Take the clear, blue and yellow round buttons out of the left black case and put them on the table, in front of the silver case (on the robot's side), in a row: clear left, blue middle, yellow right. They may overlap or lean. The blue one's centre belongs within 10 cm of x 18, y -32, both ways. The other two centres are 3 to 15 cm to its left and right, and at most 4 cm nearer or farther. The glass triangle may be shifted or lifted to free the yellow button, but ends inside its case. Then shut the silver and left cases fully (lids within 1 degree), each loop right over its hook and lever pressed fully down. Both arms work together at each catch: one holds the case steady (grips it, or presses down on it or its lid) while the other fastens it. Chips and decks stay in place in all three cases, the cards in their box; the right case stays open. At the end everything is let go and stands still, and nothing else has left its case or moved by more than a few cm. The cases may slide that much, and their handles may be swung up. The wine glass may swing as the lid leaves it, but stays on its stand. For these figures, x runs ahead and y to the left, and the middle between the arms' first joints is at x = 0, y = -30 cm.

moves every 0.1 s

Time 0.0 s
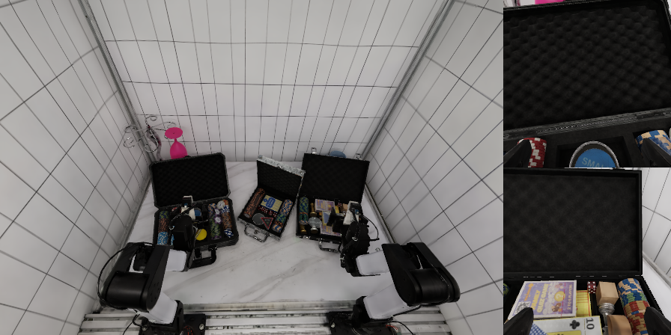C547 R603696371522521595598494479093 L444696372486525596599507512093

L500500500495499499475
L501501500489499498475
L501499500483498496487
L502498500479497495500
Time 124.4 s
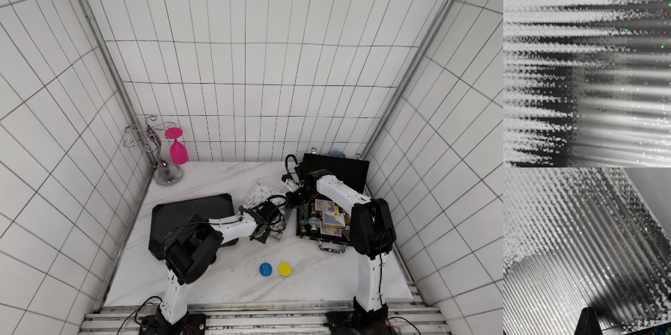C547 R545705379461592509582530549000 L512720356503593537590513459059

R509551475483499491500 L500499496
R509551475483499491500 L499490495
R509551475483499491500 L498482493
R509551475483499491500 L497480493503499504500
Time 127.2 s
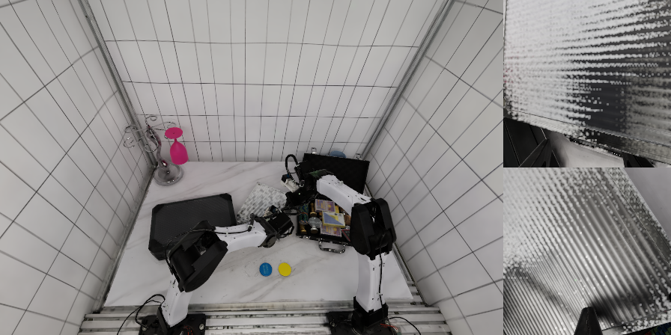C547 R545705379461592509582530549000 L510712356481579558583544466059

R509551475483499491500 L502513504
R509551475483499491500 L501516504
R509551475483499491500 L501518504
R509551475483499491500 L500516503
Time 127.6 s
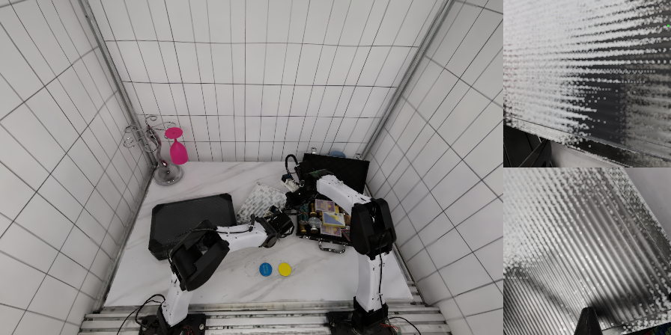C547 R545705379461592509582530549000 L511713356482579559583544466059

R509551475483499491500 L500516502
R509551475483499491500 L499516501
R509551475483499491500 L499517501
R509551475483499491500 L498518501
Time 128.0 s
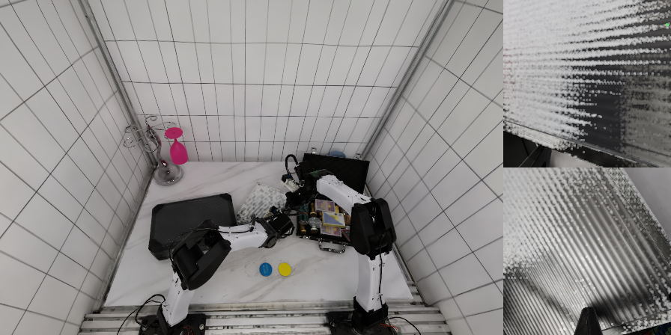C547 R545705379461592509582530549000 L511715357482579559583544466059

R509551475483499491500 L498519501
R509551475483499491500 L499518501
R509551475483499491500 L498516501
R509551475483499491500 L498514501
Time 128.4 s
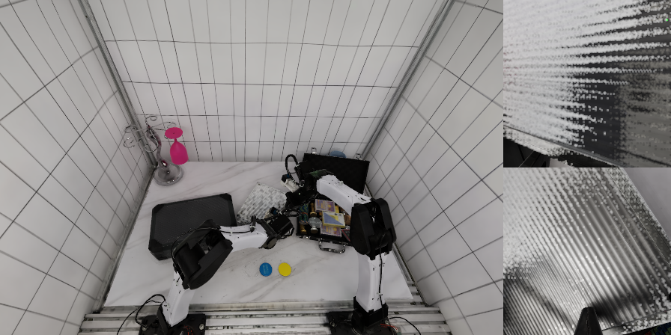C547 R545705379461592509582530549000 L511716357482579559583544466059

R509551475483499491500 L499514501
R509551475483499491500 L499514501
R509551475483499491500 L499514501
R509551475483499491500 L500500500500500500500
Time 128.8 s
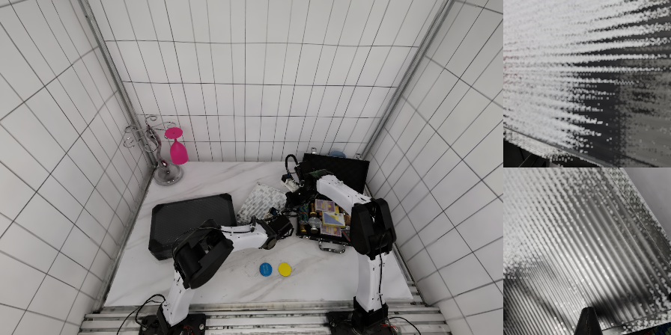C547 R545705379461592509582530549000 L510717357480578559583546467059

R509551475483499491500 L500500500500500500500
R509551475483499491500
R509551475483499491500
R509551475483499491500 L498499501
R509551475483499491500 L495499501498500499500
R509551475483499491500 L493498502
R509551475483499491500 L491498502497501499500
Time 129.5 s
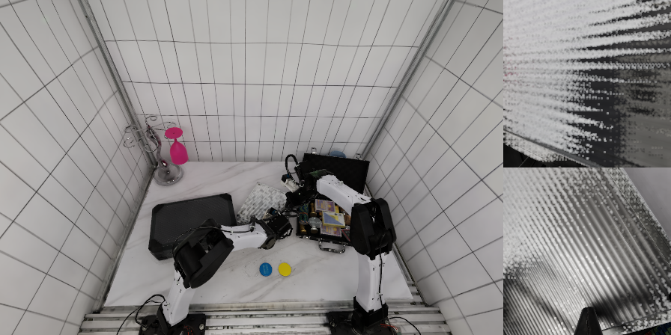C547 R545705379461592509582530549000 L509718357480578559582546467059

R509551475483499491500 L493496502
R509551475483499491500 L495495501
R509551475483499491500 L496495500
R509551475483499491500 L496495500
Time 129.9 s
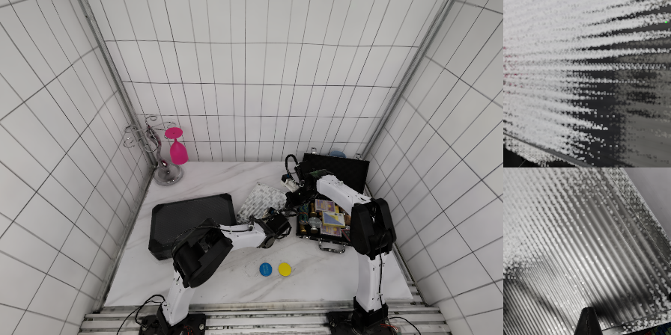C547 R545705379461592509582530549000 L508718358480579558582546466059

R509551475483499491500 L496495500
R509551475483499491500 L496495500
R509551475483499491500 L497495500
R509551475483499491500 L497495500
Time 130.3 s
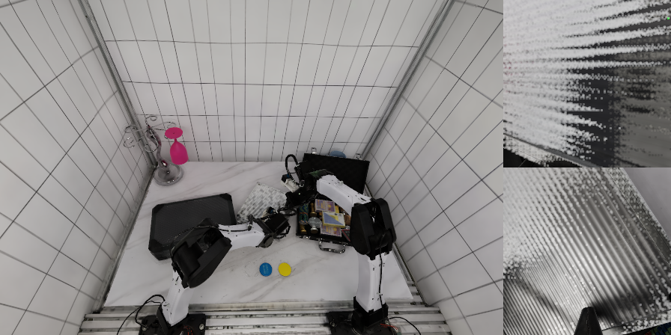C547 R545705379461592509582530549000 L508718358482580557583544465059

R509551475483499491500 L497495501
R509551475483499491500 L497495501
R509551475483499491500 L498496501
R509551475483499491500 L498497501
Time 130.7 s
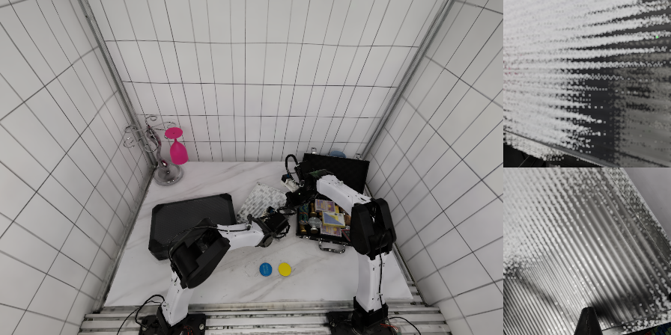C547 R545705379461592509582530549000 L508717357483580557583543464059

R509551475483499491500 L498498502
R509551475483499491500 L499498502
R509551475483499491500 L499498502
R509551475483499491500 L499498502
R509551475483499491500 L499498502
R509551475484499491500 L499498502
R509551475483499491500 L499498502
R509551475483499491500 L499498502
R509551475483499491500 L499498502
R509551475483499491500 L499498502
R509551475483499491500 L499498502
R509551475483499491500 L499498502
R509551475483499491500 L499498502
R509551475483499491500 L500498503
R509551475483499491500 L500498504
R509551475483499491500 L501498504
R509551475483499491500 L501498505
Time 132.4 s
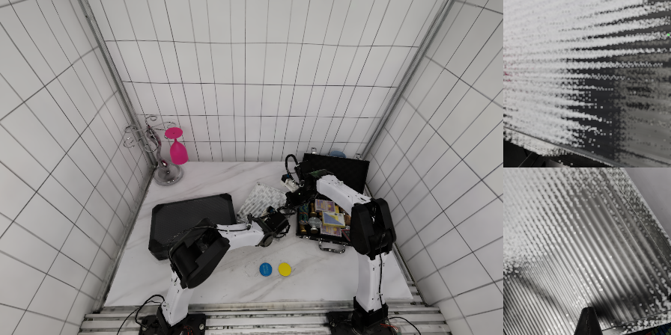C547 R544705379461591509582530549000 L508717358482580557583544464060

R509551475483499491500 L501497504
R509551475483499491500 L501497504
R509551475483499491500 L501496504
R509551475483499491500 L501495503
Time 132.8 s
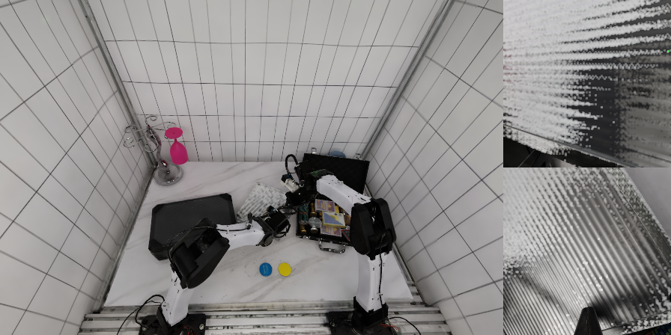C547 R544705379461591509582531549000 L508716358481580556582544464060

R510551475483499491500 L500495503
R510551475483499491500 L500494503
R509551475483499491500 L501492503
R510551475483499491500 L501491503
R510551475483499491500 L501490503
R510551475483499491500 L501488503
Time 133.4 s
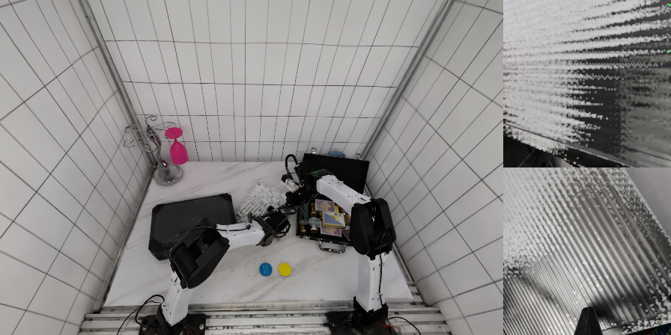C547 R544705379460591509581531549000 L508716357481581556582545464060

R510551475483499491500 L501487502
R510551475483499490500 L501486503502499498500
R510551475483499490500 L502486503502499497500
R511551475484499490500 L503487503502499497500
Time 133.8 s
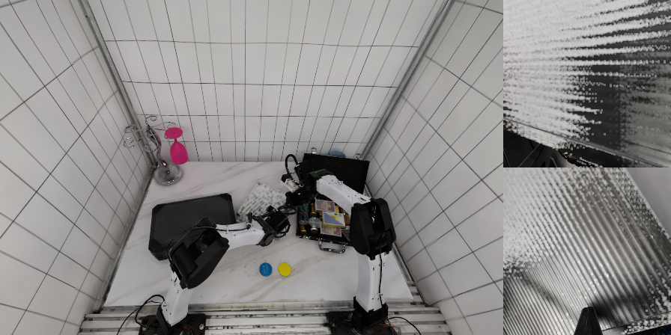C547 R544705380460591508581531549000 L507715357480581556581545464060

R511551475483499490500 L503488503502499497500
R511551475483499490500 L504488504502499497500
R511551475483499489500 L505489504502499496500
R512551474483499489500 L505491504502499496500
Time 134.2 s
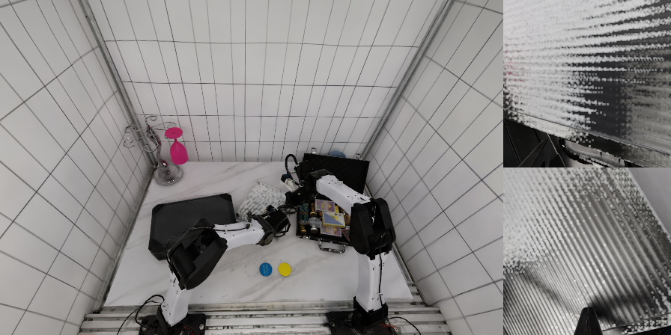C547 R544705380459591509581532550000 L506713357479580556581546464060

R512551474483500489500 L505495503502499496500
R512551474483500489500 L505501502501499497500
R513551474483500489500 L507510497498501498500
R512551474483500489500 L507510497498501498500
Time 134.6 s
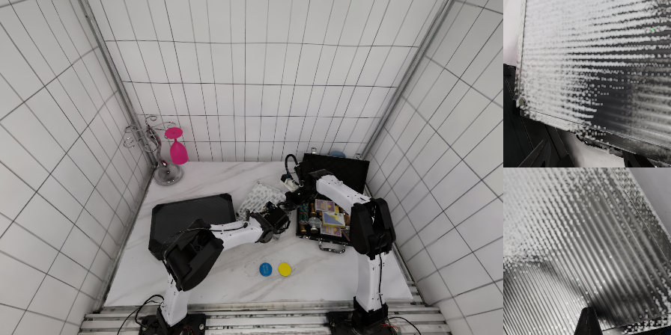C547 R544705380459591509581532550000 L506710359479579558582546467060

R513551474483500489500 L507510497498501498500
R513551474483500489500 L506510497
R512551474483500489500 L506510497
R512551474483500489500 L506510497
R513551474483500489500 L505509498
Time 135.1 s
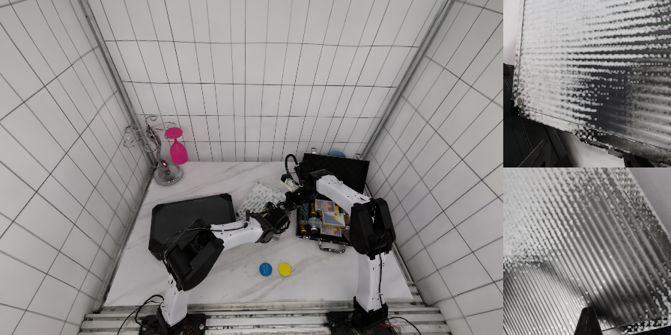C547 R544705380459591509581532550000 L506710359479579558583546467060

R512551474483500489500 L504508498
R512551474483500489500 L503504499
R513551474483500489500
R513551474483500489500
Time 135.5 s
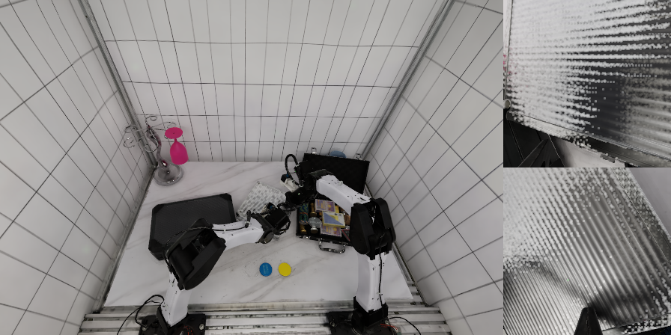C547 R544705380459591509581532550000 L507712359481580557583544466060

R513551474483500489500
R512551474483500489500 L505500496500501500473
R513551474483500489500 L510499493500501500473
R512551474483500489500 L506498494500500502486
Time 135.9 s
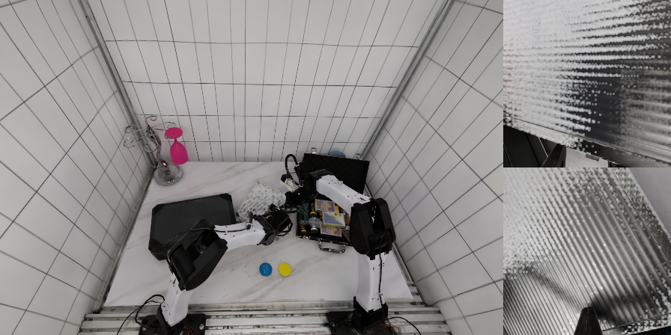C547 R544705380459591509581532550000 L510713357484580557584542465034

R513551474483500489500 L498496497500498503500
R513551474483500489500 L492491492500498504500
R513551474483500489500 L488486485500499503500
R513551474483500489500 L488487485502501498500
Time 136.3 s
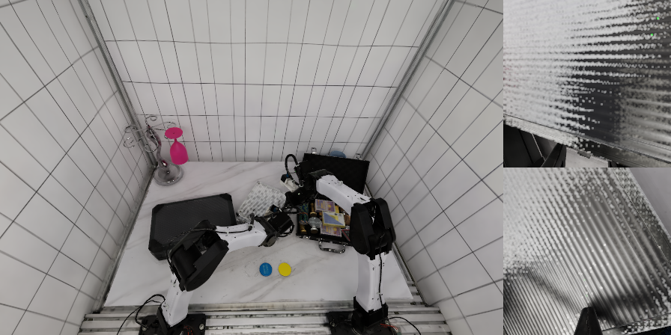C547 R544705380459591509581532550000 L511713356485580557585540466034

R512551474483500489500 L486488486503502493500
R512551474483500489500 L489490491505503487500
R513551474483500489500 L496492495506504482500
R512551474483500489500 L499495498506505479500
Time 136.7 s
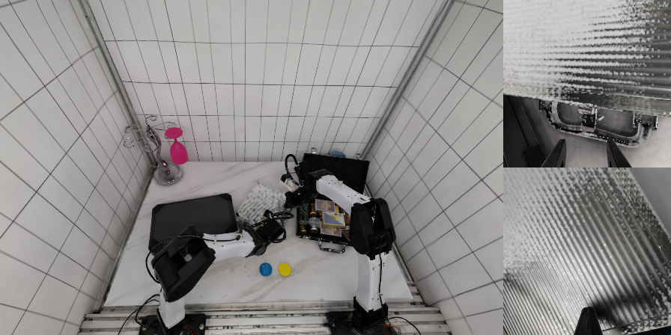C547 R544705380459591509581532550000 L508714351497579561589531466034

R513551474483500489500 L500496500506506478500
R513551474483500489500 L503494502507506478500
R512551474483500489500 L506493502507507478500
R512551474483500489500 L507490503506506484500
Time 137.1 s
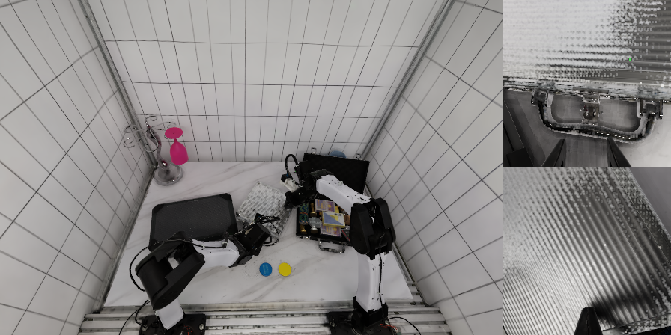C547 R544705380459591509581532550000 L506717350514575565592514464034

R513551474483500489500 L507487504505505490500
R512551474483500489500 L507485504503504495500
R512551474483500489500 L503488502502503498500
R513551474483500489500 L499491500
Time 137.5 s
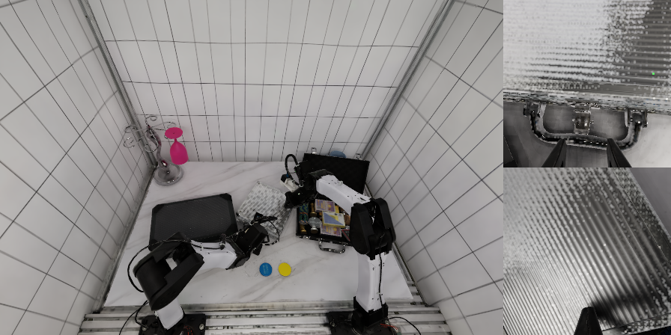C547 R544705380459591509581532550000 L509715351521571567592508462034

R513551474483500489500 L497492499
R513551474483500489500 L496494499
R512551474483500489500 L495499498
R512551474483500489500 L495503497498500503500
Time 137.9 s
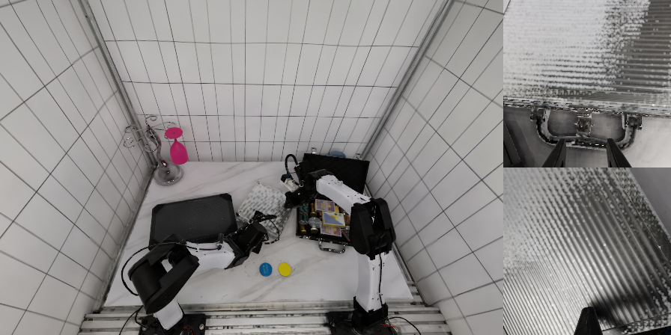C547 R544705380459591509581532550000 L509712352523570568592508461034

R512551474483500489500 L496505497498500502500
R513551474483500489500 L498504498
R513551474483500489500 L499502499
R512551474483500489500
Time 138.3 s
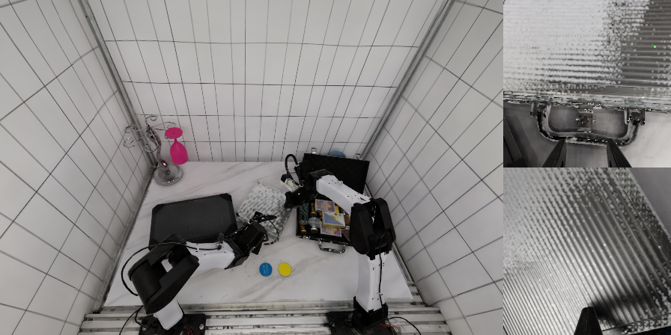C547 R544705380459591509581532550000 L508713351522571567592508461034

R512551474483500489500
R515550473483500489500 L500503501504500498500
R517549471483500489500 L501504503509500496500
R520548470483500489500 L503505507516499492500
R522548469483500489500 L507501513521499489500
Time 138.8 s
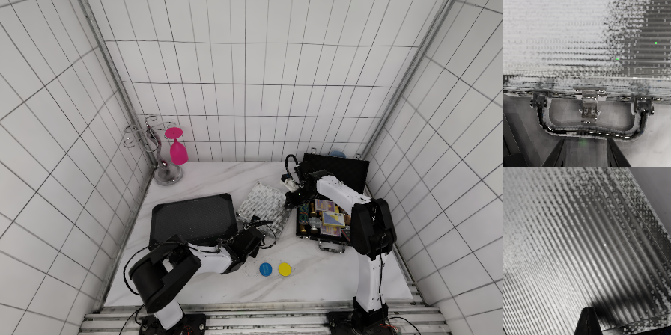C547 R544705380458590510581532550000 L506717350524567571592509461034

R521548469482500488500 L509497514518498490500
R521548469482500488500 L511491515518498490500
R520548468481500488500 L513485515519499489500
R521548469481500488500 L512490513515499492500
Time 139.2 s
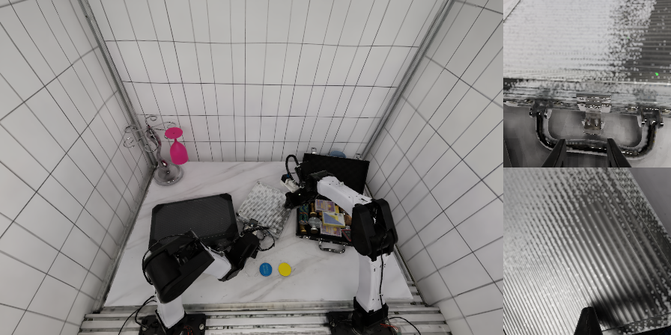C547 R544705380458590510580532551000 L507718353527555579593507463034

R521548468481500488500 L510496511511499495500
R520548468481500488500 L509498511507499497500
R520548468481500488500 L508498509506499497500
R520548468481500487500 L507497507504499498500
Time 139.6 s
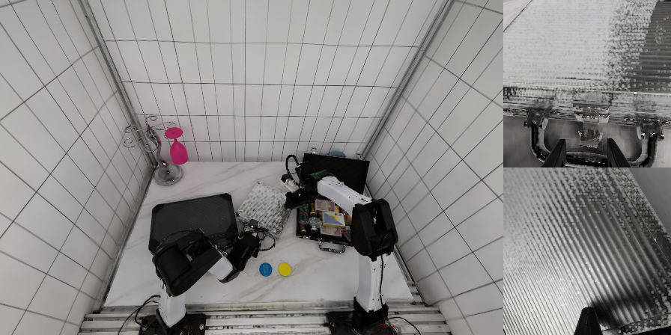C547 R544705380458590510580532551000 L509718355529549582593507464034

R521548468481500487500 L506497506503500498500
R521548468481500487500 L505497505503500499500
R521548469481500487500 L506497505503500499500
R521548469481500487500 L506498504503500499500
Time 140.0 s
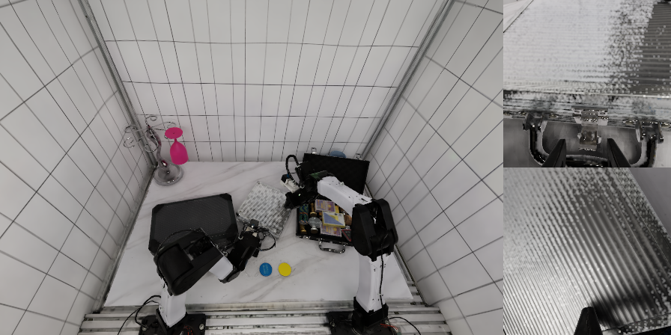C547 R544705380458590510580532551000 L509718355529549582593507463034

R521548469481500487500 L505498504
R521548469481500487500 L503497503
R521548469481500487500 L501497502
R521548469480500487500
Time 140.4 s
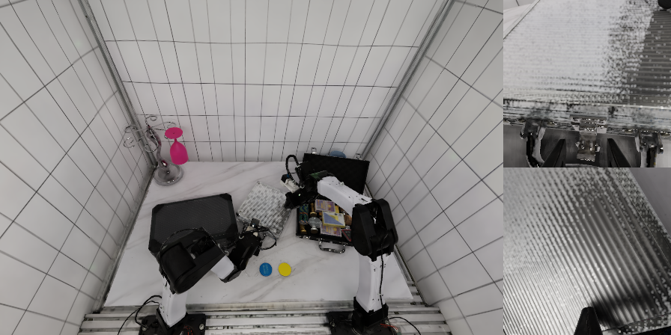C547 R544705380458590510580532551000 L510718356529547584593507464034

R522548469481500487500
R521548469481500487500
R521548469480500487500
R521548469480501487500
R521548469480501487500
R521548469480500487500
R521548469480501487500
R521548469480501487500 L500501499499500500495
R521548468480500487500 L500501499499500500495
